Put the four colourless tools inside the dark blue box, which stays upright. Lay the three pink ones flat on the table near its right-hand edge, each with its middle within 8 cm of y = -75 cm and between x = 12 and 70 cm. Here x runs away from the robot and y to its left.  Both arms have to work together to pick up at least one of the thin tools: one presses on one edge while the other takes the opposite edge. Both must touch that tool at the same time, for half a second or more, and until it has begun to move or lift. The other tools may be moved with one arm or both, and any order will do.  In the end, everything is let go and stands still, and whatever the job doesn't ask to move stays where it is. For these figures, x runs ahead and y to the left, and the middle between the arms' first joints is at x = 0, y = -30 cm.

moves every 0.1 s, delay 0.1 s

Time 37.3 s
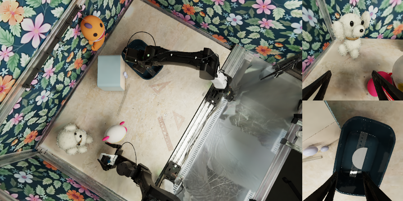C584 R482745324478596520548493588053 L431746207412529538541503591092

R497492466507470497492
R496494465507469497492
R494494465507469498492
R491495465507469500492
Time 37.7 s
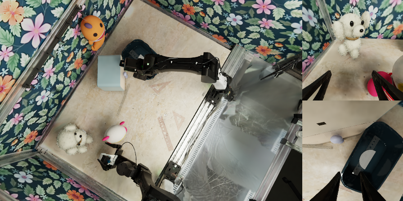C584 R480744313476595518521487597041 L431746207412529538541503591092

R489494465507470501492
R486495464507470502494
R485495463507470503500
R483495463507469503500
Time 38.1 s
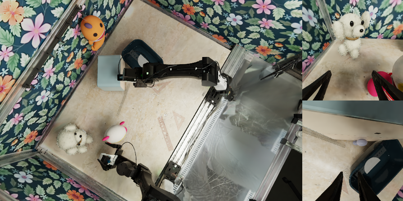C584 R477743302471594516493481598033 L431746207412529538541503591092

R481496464507469503500
R480499466507469503500
R478502466507469503500
R478511467507469501500
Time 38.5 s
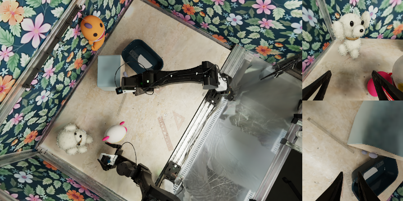C584 R472740293463592514467473590033 L431746207412529538541503591092

R478517468507469500500
R478520470506469501500
R478520471505468502500
R476522472504468504500
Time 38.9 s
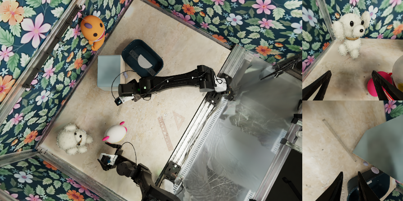C584 R467744286460591510444467576033 L431746207412529538541503591092

R475523472503467505500
R475526473503469505500
R479527476502471504500
R482526478502475504500
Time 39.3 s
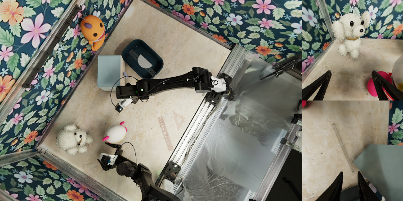C584 R460750281455589503428461557033 L431746207412529538541503591092

R488519481500481503500
R490517483500484502500
R492519485499486501500
R493522486499486500500
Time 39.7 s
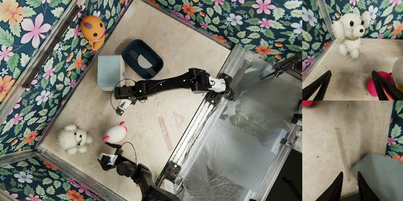C584 R457752279452588499422458546033 L431746207412529538541503591092

R493522487499487500500
R493519488499488501500
R493517488499488501500
R493515488499489501500
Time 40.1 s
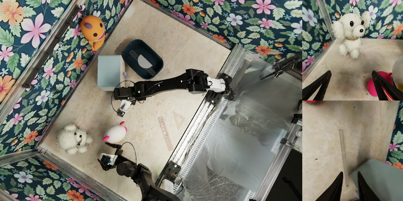C584 R455755277451587495418457538033 L431746207412529538541503591092

R495515489499492500500
R496512490498494500500
R497509492498495500500
R497508492497496500500
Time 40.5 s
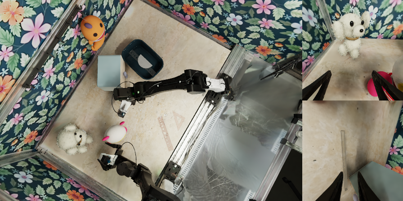C584 R455757277452587494417456534033 L431746207412529538541503591092

R497508492497496500500
R497508492497496500500
R498507493498497500500
R499506495
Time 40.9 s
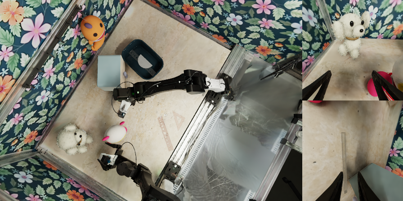C584 R454758275452587491416457533033 L431746207412529538541503591092

R499502498
hold
hold
hold
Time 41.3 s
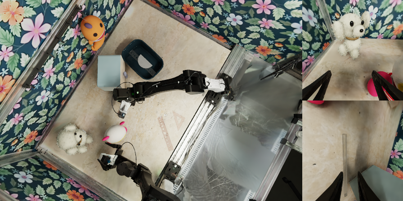C584 R454759275452587490416457532033 L431746207412529538541503591092

hold
R500509499499500496500
R499516498498500493500
R501522498497499490500
R507523498497499488500
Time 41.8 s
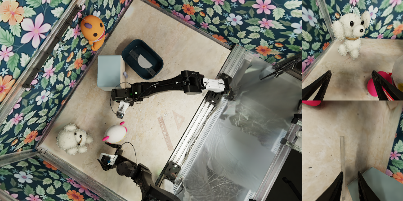C584 R451761274453587488415459532033 L431746207412529538541503591092

R511520499498500490500
R511515501499500493500
R510513503500501495500
R508511503500501496500
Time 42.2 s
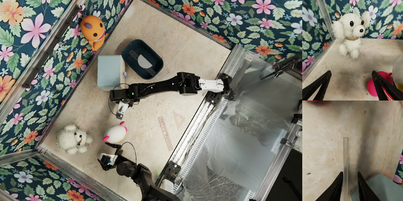C584 R452765273458590487413463532033 L431746207412529538541503591092

R508514503500501496500
R508517503500501496500
R508519503500501496500
R508517503500501496500
R507513503500501496500
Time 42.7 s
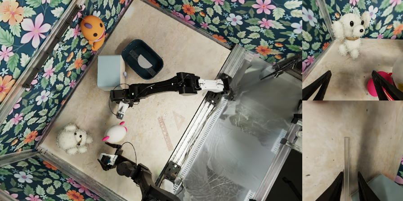C584 R452767273458590487412464532033 L431746207412529538541503591092

R507510503500501497500
R506508503500501497500
R506508503500501497495
R507508503500501497495
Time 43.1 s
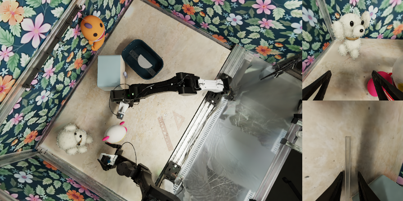C584 R452768273458590487412464532031 L431746207412529538541503591092

R507508503500501497492
R505506503500501497492
R503504503500501498492
R503503502500501498492
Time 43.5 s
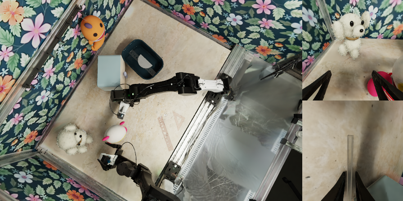C584 R453769273460591487412466532020 L431746207412529538541503591092

R503502501500501499492
R502502500500500499493
R502501500500500499494
R501501500500500499495
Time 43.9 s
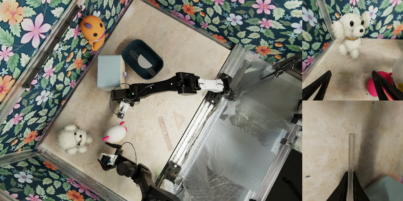C584 R453769273460591487412466533011 L431746207412529538541503591092

R501501500500500499495
R501501500500500499495
R501489500500499499506
R500478500
